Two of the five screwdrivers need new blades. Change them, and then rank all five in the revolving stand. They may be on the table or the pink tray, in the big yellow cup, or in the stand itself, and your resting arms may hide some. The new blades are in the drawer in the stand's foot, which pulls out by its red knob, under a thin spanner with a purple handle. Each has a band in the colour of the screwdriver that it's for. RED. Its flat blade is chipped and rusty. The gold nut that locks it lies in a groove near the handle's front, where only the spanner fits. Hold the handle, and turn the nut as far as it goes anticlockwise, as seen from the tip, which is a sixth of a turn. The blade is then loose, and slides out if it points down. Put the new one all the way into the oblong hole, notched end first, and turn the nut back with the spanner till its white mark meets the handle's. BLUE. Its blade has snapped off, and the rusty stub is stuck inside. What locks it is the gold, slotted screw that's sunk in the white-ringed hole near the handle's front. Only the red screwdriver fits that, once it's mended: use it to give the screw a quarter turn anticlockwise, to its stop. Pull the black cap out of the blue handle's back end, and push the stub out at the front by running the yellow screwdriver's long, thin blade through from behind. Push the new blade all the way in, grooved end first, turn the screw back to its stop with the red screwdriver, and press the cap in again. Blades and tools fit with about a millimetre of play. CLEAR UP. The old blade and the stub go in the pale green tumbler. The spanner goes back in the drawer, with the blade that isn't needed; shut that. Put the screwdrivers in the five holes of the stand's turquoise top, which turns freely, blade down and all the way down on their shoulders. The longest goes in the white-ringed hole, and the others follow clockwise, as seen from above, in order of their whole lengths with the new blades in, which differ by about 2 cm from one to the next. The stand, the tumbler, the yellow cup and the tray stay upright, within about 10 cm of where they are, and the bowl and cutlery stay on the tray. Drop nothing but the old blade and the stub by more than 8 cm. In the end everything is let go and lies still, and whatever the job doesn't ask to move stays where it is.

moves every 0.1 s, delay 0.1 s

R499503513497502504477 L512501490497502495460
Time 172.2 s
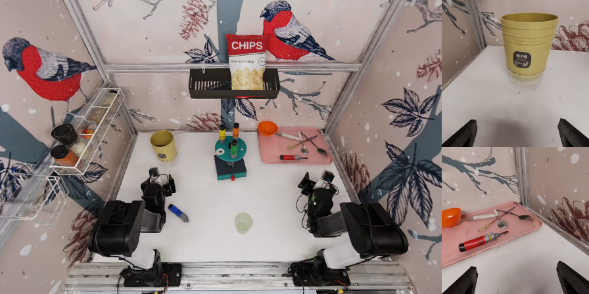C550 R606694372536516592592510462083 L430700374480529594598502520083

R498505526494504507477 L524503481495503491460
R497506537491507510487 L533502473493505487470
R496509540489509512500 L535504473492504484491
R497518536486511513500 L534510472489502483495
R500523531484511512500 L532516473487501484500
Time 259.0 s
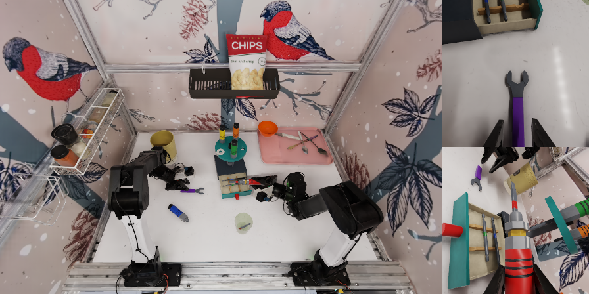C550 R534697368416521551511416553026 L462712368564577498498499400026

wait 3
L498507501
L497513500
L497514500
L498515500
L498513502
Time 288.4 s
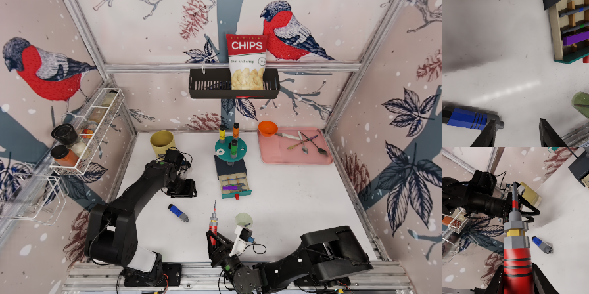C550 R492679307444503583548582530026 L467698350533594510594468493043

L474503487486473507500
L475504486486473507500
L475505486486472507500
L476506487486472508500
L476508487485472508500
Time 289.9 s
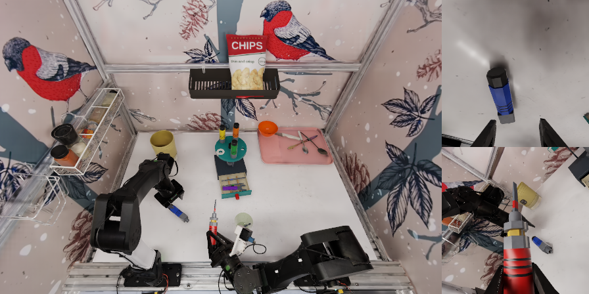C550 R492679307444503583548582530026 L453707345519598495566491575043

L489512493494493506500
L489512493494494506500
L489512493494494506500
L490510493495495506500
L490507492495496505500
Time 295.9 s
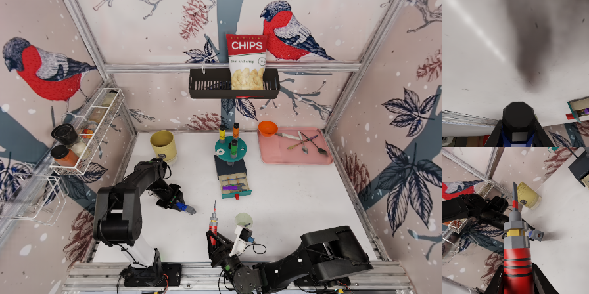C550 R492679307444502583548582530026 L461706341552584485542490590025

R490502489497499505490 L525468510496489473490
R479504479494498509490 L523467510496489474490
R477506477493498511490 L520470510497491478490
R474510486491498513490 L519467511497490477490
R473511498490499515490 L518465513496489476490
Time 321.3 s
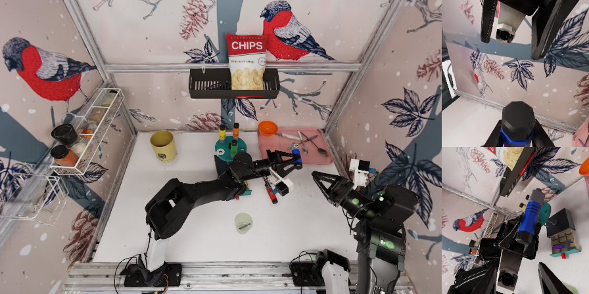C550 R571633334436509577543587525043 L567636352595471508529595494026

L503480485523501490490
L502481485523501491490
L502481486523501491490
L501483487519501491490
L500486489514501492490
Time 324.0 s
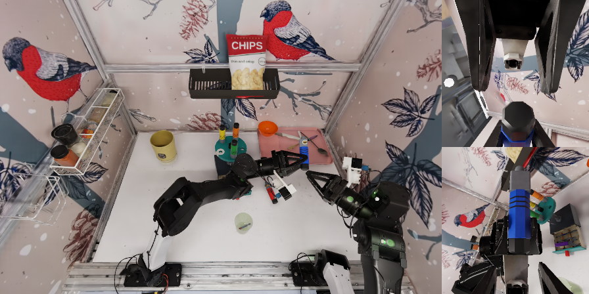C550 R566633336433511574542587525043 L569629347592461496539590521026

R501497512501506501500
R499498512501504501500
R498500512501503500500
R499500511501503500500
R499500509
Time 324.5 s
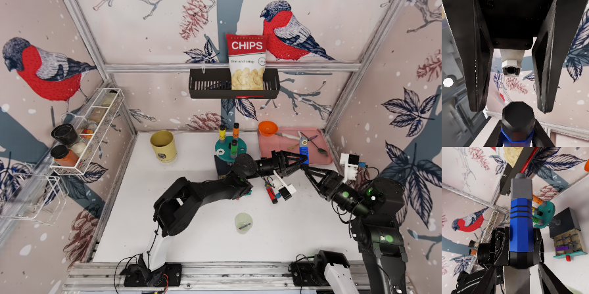C550 R565632339436511576543587524043 L569630347592461496539590521026

R499500507
R500499505
R501500504
R501500503
R500500502
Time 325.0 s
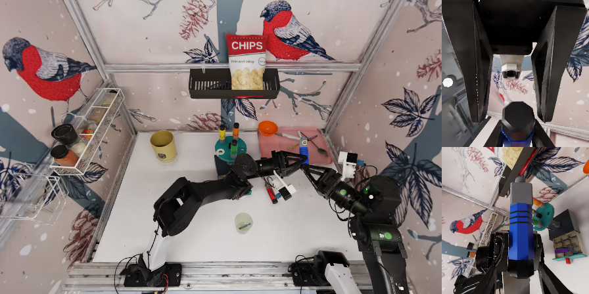C550 R565632340437511577543587524043 L569630347592461496539590521026

R500500502
R500501502
R500502502500500501460
R500503501500500501460
R499500499501499500478
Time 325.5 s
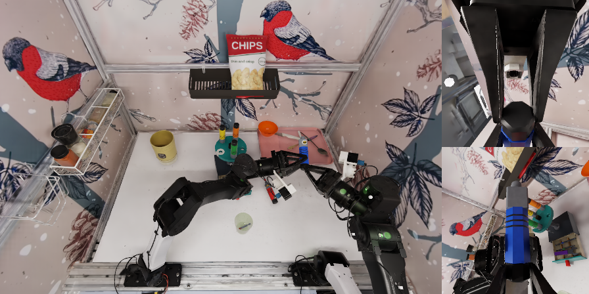C550 R565632341438510578543587523024 L568629347592461496539590521026

R499499499500499500478
R499499498500499500478
R499499498
R499499498
R499499498
R499499498
R499499498
R499499499
R499499499
R499499499
hold
R498499498
R499499499
R499499499
hold
R499500499500498503490 L499500504500499500490
R499501499500497505490 L498499507499498499490
R498501498500495508490 L497499509499497499490
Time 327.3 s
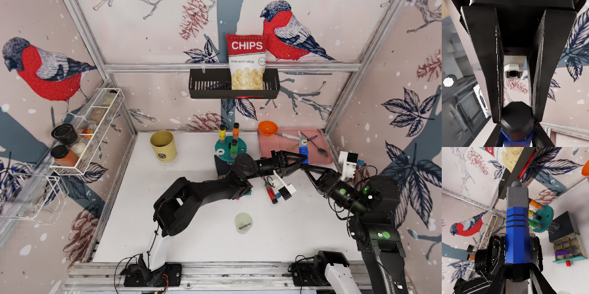C550 R565632341437510577542588523023 L568630347592461496539590521026

R497502498501494510490 L497499511499496499490
R496501497502494510490 L498499510499496499490
R496501497502495511490 L498499509499496499490
R497500497501496510490 L497498509499496499490
R497500496501496509490 L497498509499496498490
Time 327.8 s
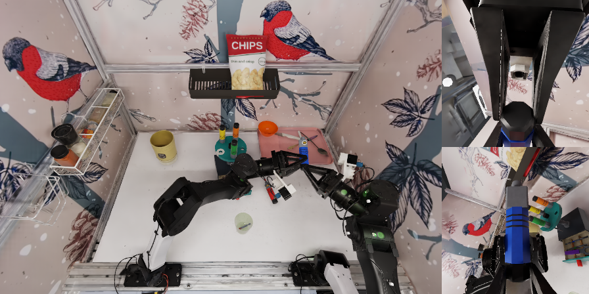C550 R565633341434501575530592526023 L569630347592461496539590520026

R497501494501496507490 L498498507499497499490
R498502491502497506490 L499498504500498499490
R497503488502498504490 L500498503
R497504487 L499498503
R497504489 L499498506499497499490
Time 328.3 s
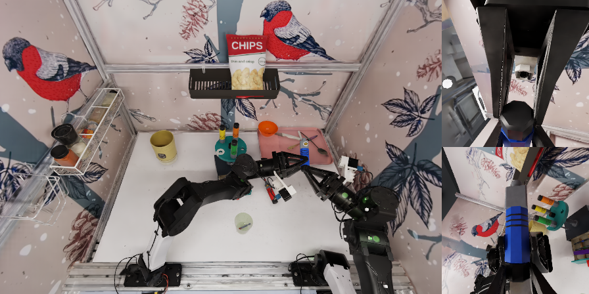C550 R566633339434496575524593527023 L569630346592461494539590520026

R497505489 L499499506499497499490
R497505489 L499500507499497499490
R497506489 L499500507499497499490
R497506490 L500501506
R500507495 L500501506
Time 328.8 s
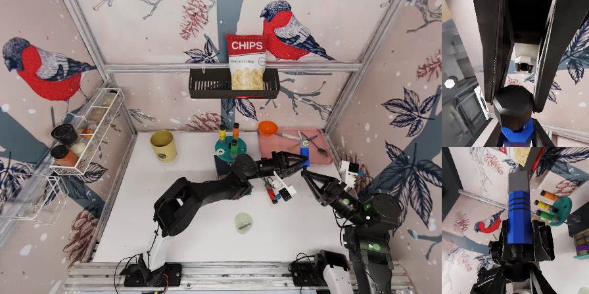C550 R563632334430494571523592530023 L569630346592461496539590521026

R503509502497503501490 L499500504
R505510506496504501490 L499500503
R506510507496505501490
R507509508497505501490
R506507507498505501490
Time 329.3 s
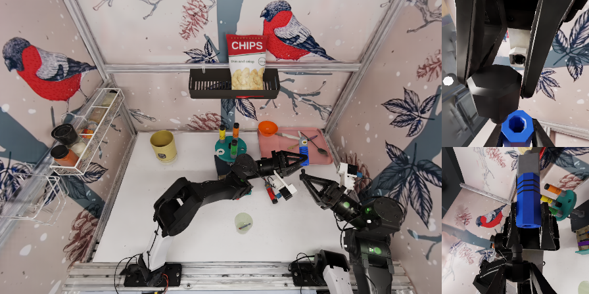C550 R563633332429495570523593530023 L569630347592461498539590520026

R506507507499505501490
R505505506499504501490
R504503504500503500490
R502500502
hold
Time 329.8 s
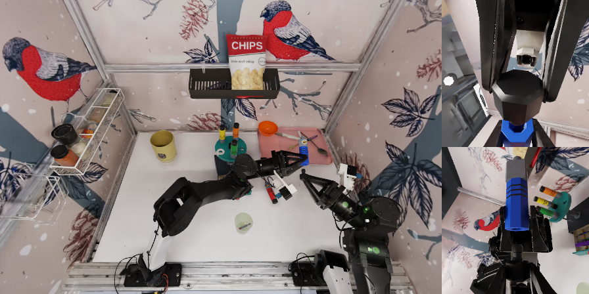C550 R564635334431495572523593528023 L568629347592460497539590521026

hold
hold
hold
L501502500
hold
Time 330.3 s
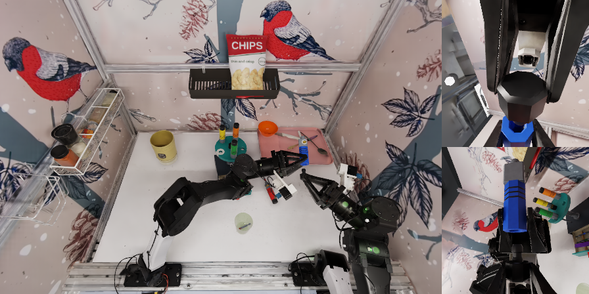C550 R564635334431495573523593528023 L568629347592460497540589521026

hold
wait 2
R507509496498500492490 L495497502496501508490
R514520493496501484490 L490495504493501515490
R517529491494500478490 L483493503490502521490
R512533487492496475490 L477485497489503522490
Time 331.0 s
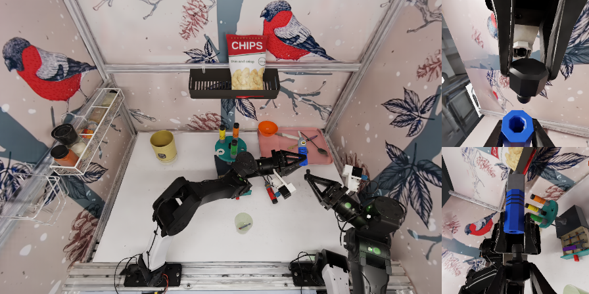C550 R571638335439504579538589524023 L568632351596471500529595515026

R507540489491493475490 L473487489488505523490
R506546490490493476490 L474498485486506524490
R504550493490493476490 L473510483484507525490
R506549496492494475490 L470515481483507525490
R509546503493497474490 L467515476482508523490
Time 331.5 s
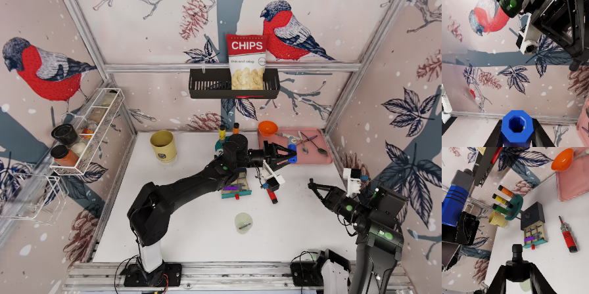C550 R577654335443532576564575516023 L558631350600498500503600498026

R510545509494498474490 L464513471483508521490
R508538508494499481490 L470507472487508515490
R512537514495501481490 L469510470487508514490
R514536519495503481490 L468514469486508514490
R511533519496502482490 L469514469486507512490
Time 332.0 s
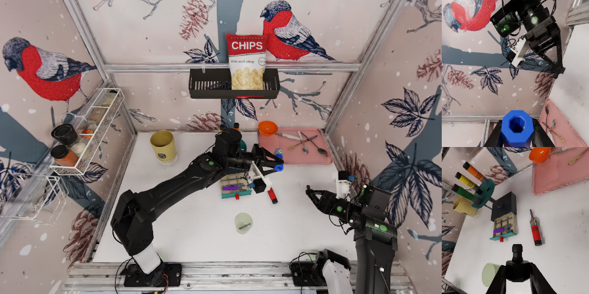C550 R579669339453551572581556514023 L547637344598518495481596480026

R513534522496503482490 L467515466485507512490
R514533525497504482490 L466515463485507511490
R514534526498503482490 L465515463485507510490
R513535528498503482490 L465516462484508510490
R513533530499503482490 L465516461484508509490
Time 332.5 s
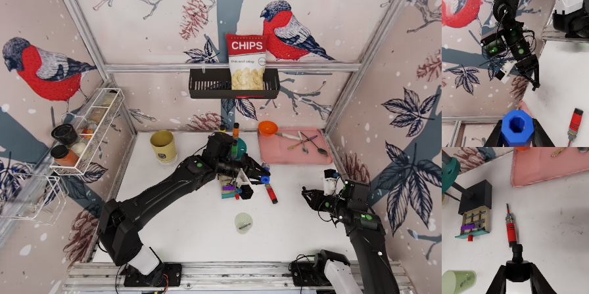C550 R583684346466565568592538509023 L536645337594531488467588465026

R511532532500503482490 L466517460483508509490
R510521525501503486490 L473511465487507506490
R509520526502503487490 L473510464486507505490
R509519529502503486490 L472512463486507504490
R506528533500502485490 L467516459483506505490
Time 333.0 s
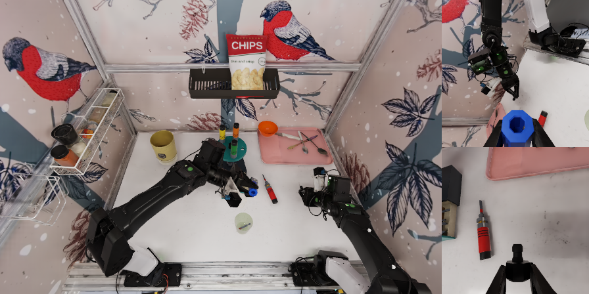C550 R586696356480573566598521506023 L527652328590539480457577453026

R505523525500502489490 L474509464486506503490
R506521525502502489490 L475508463486506503490
R506521527502502489490 L474510462485506502490
R504528530501501488490 L470516458482506504490
R503523523500501490490 L475510464485506502490
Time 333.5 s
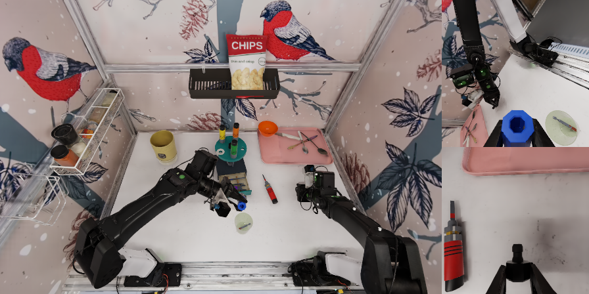C550 R588709364492578562600506505023 L517661319586542473450564442026

R502514517503501494490 L478506466486506501490
R501507513504501497490 L480505468487505500490
R499509508503500498490 L480506467486505500490
R498513504 L482504469487505499490
R497512502 L485501473489504498490
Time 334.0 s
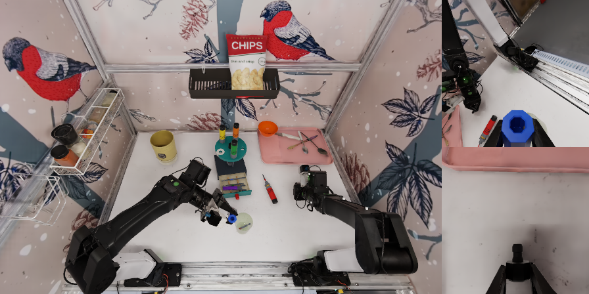C550 R589714368497577564600500504023 L511667312584543467446554435026

R496510502 L487499476490504498490
R496508501 L489497477491504498490
R496508501 L490495479492504497490
R496507500 L492495480492504497490
R496510499 L493493483493504497490
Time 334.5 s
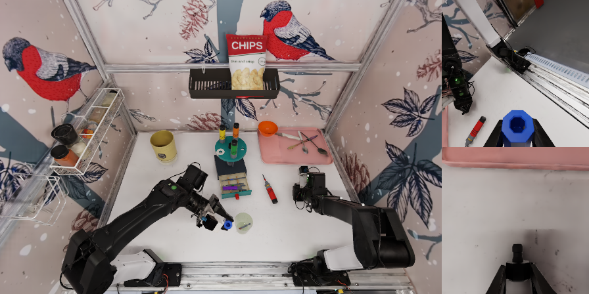C550 R590716369498576565600499504023 L508669309583543464445549433026

R496512499 L495491484494504496490
R496513498 L495491485494504496490
R496510499 L496491486495503496490
R496506499 L496491486495503496490
R496504500 L497492488495503497490
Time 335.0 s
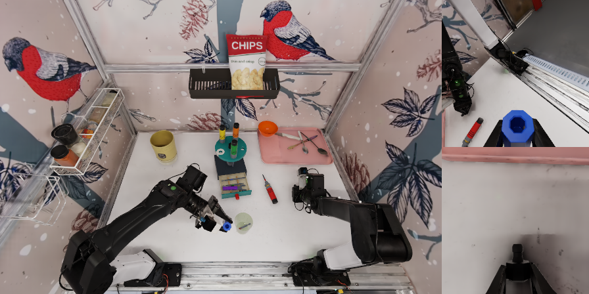C550 R590718369498576565600499504023 L507669307583542462445549433026

R496505499 L498494491496502497490
R496505498 L499497495497501499490
R496505498 L500499498
R497505498498500500520
R498503498498500501520
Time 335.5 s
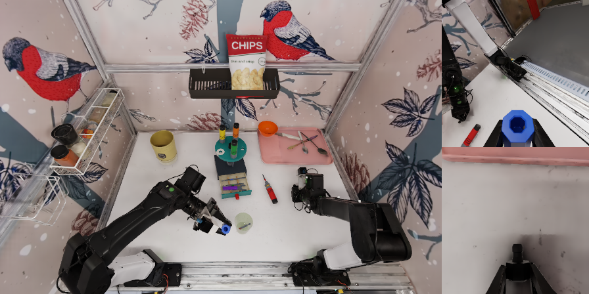C550 R589719369497576564600499505024 L507667305583538459445548432026

R499502499499501501517
hold
hold
hold
hold
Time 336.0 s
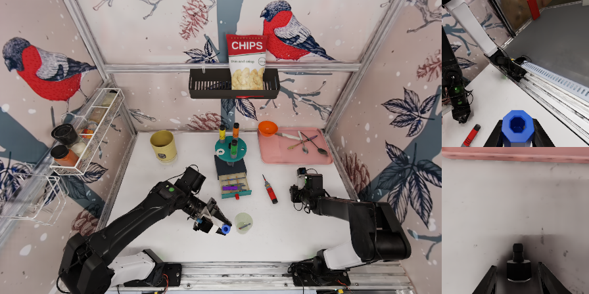C550 R589719369497577564600500505042 L507667305583538459445548432026

hold
hold
hold
R499485499
R499470499
R485455497504497501500
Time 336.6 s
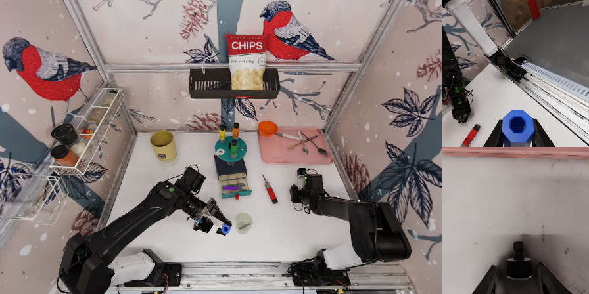C550 R588719367497579562600500505042 L507667305583538459445547431026

R471445498510494502500
R454449493512491502500
R448456491512491503500
R446458495513492503500
R448456500515493504500
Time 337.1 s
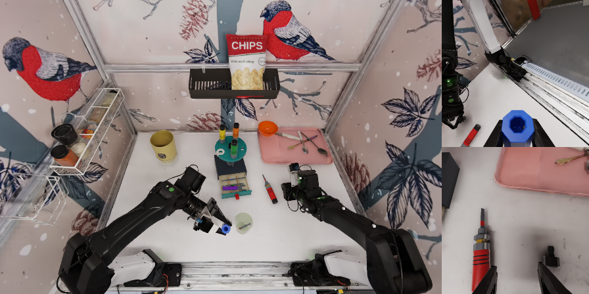C550 R569701365484568572598501520042 L507667305583538460445548432026

R448451507517494504500
R448445514520494505500
R446439521522494506500
R445440524522494507500
R445442527521494507500
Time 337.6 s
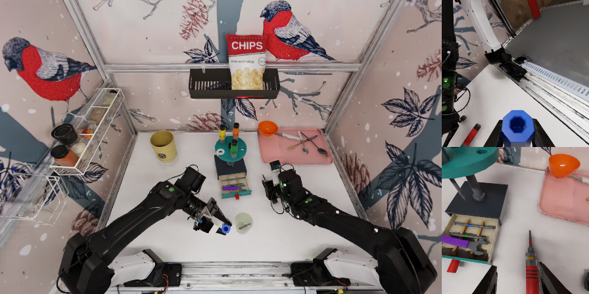C550 R546687366471555579594499535042 L507667305583539460445548432026

R445441529522493507500
R445440533522493507500
R445438534523492507500
R459449531519494506500
R473461525515496505500
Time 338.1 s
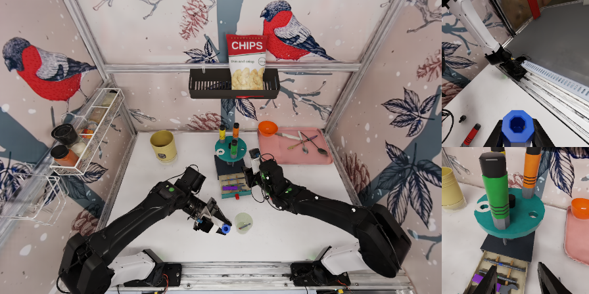C550 R524673377459538583589497545042 L507667305583539460445548432026

R485471519511498504500
R489477515508499503500
R491478514507499503500
R491478513507499503500
R492479513507498503500
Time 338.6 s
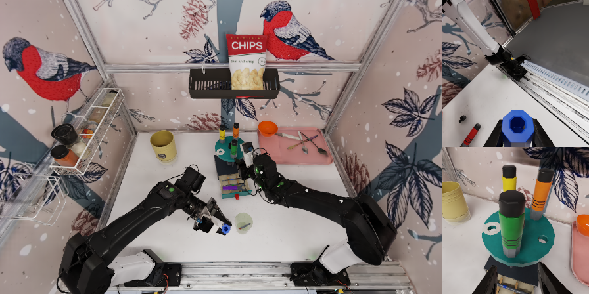C550 R520671381458533585589496546042 L507667305583539460445548432026

R492480513507498503500
R493481511506499503500
R494481509506499503500
R496481507506499503500
R497481506506499503500
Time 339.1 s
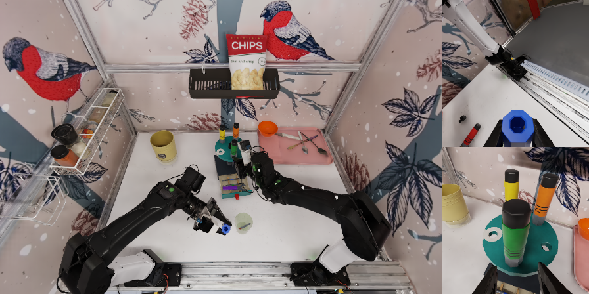C550 R518671383458532585589495546042 L507667305583539460445548432026

R497481506506499503500
R498482506505499503500
R498484505504499503500
R499490503503499502500
R500495502
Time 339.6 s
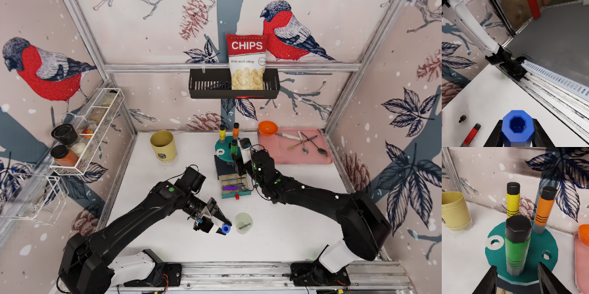C550 R517666384456527586588496547042 L507667305583539460445548432026

hold
hold
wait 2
R497501506
R494501510500499500500
R494502511
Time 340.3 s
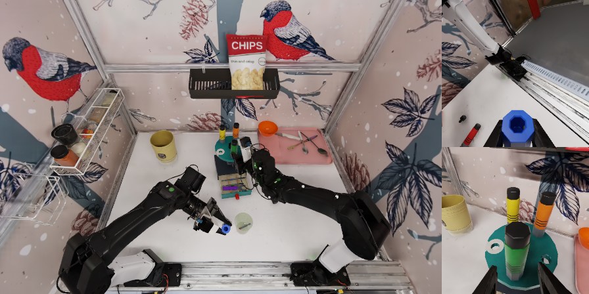C550 R516665386456526586588496547042 L507667305583539460445548432026

R494503509
R495502508
R494500508501499501500
R496500506
R496501505
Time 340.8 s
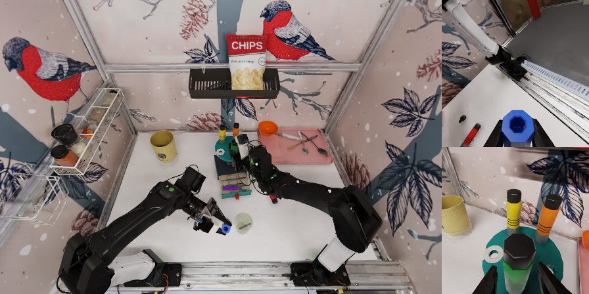C550 R514667390455526585588496548042 L507667305583539460445548432026

R496501506
R495500507
R496501506
R498501503
hold
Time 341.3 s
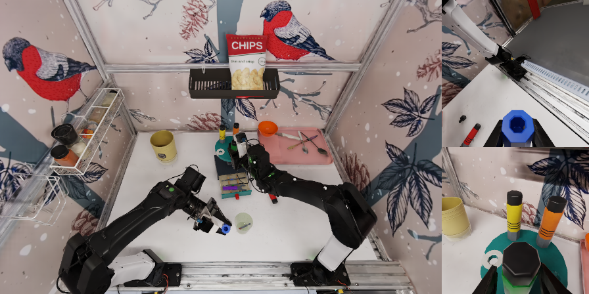C550 R513667392455526585588496548042 L507667305583539460445548432026

hold
hold
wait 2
R499500501500500500460
R499500501500500500460
R500501501500500499475
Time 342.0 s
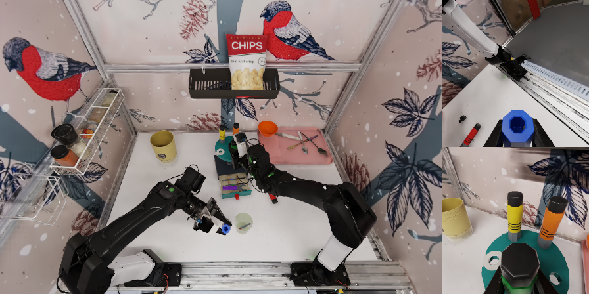C550 R512667392454526585587497549026 L507667305583539460445548432026

R501501501500500499475
R501501501500500499475
R501500501
hold
hold
hold
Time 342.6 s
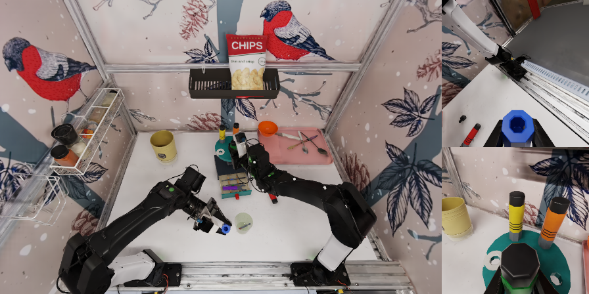C550 R512667392453526585587496549026 L507667305583539460445548432026

R508501503
R515501506
R520501509
R525501512
R525501515
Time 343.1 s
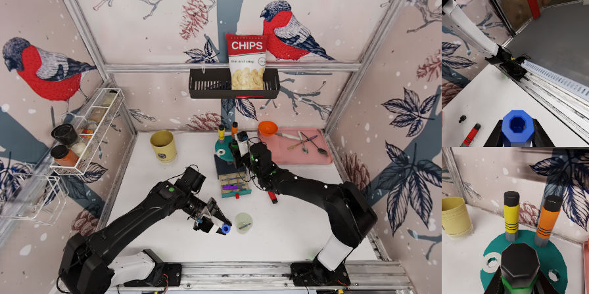C550 R516667394452526584587496550026 L507667305583539460445548432026

R522501515
R510501507
R505501506
R505501507
R506501510
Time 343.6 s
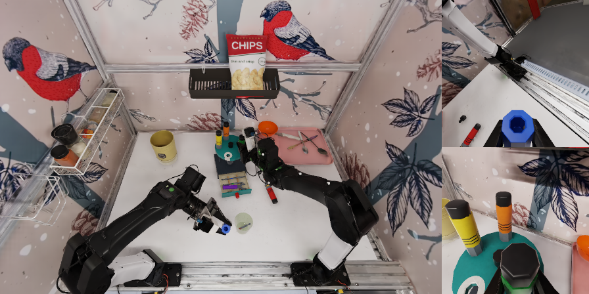C550 R522667400454525585587496549026 L507667305583539460445548432026

R504501506
R502501504
R501501504
R501501506
R501501507
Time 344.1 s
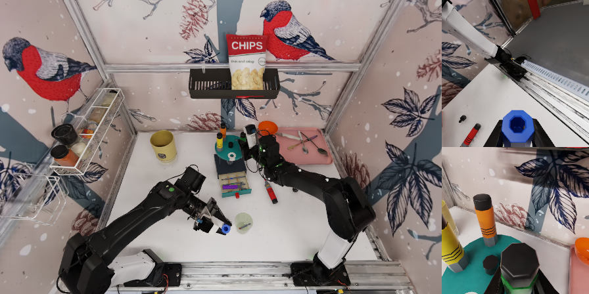C550 R523667404454525585587495548026 L507667305583539460445548432026

R501501506
R500501503
R500501500
R500501498
R500501497
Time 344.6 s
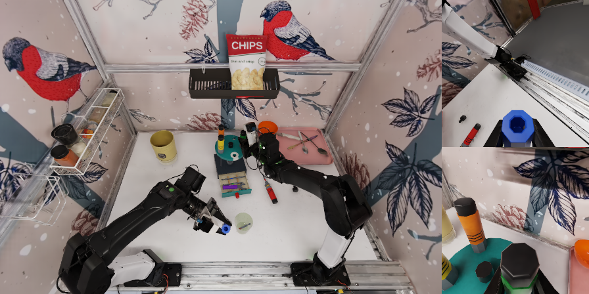C550 R523667406454525585587495549026 L507667305583539460445548432026

R500501497
R500501497
R500501497
R500501498
R500501498
R501501498
R501501498
R501501498
R501501498
R501501498499501500540
R501501498499501500540
R500500499500500500533
R500496500
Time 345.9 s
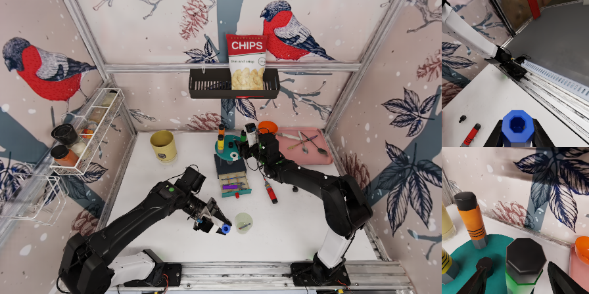C550 R523669405454528584587496549065 L507667305583539460445548432026

R499494500503500502500
R499494500503500502500
R499494500503500502500
R499495500
R500496500
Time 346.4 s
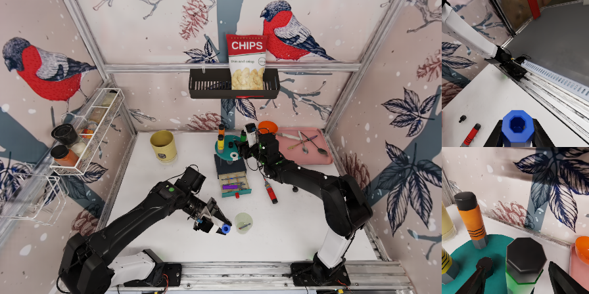C550 R523668405454527585587496549065 L507667305583539460445548432026

R504495493
R507494486
R510493480
R510491479
R512493475
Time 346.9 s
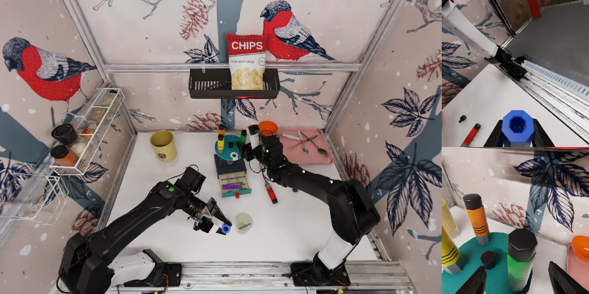C550 R526665401454525585587496549065 L507667305583539460445548432026

R514495470
R503499466497502498479
R489501463495504498479
R481506469494504497488
R475515477492506496500
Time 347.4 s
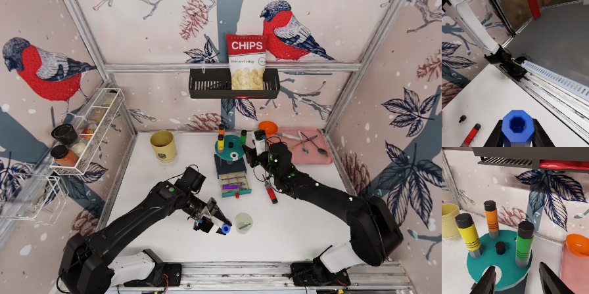C550 R526658388454521586588497548045 L507667305583539460445548432026

R474519486491510495500
R469517489491511495500
R464513501492512496500
R468513512493512496500
R474515517493512495500
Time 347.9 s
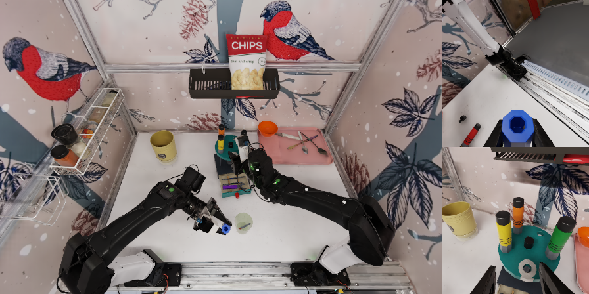C550 R511658381460527588591499541045 L507667305583539460445548432026

R480516515493510494500
R486516514494507495500
R490517514495505495500
R493518514495504495500
R493519514496503495500
